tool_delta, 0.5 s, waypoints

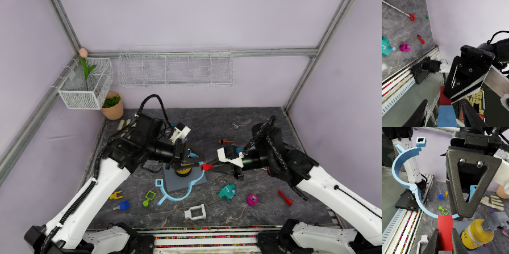R 65 530 274, -95 31 -4, -10 -18 98, 18. L 23 522 291, 92 38 -5, 37 -92 -11, 41. Camera 878, 0 77 63, 100 0 0

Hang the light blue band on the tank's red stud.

R501501499501500499482 L502500499500503503499
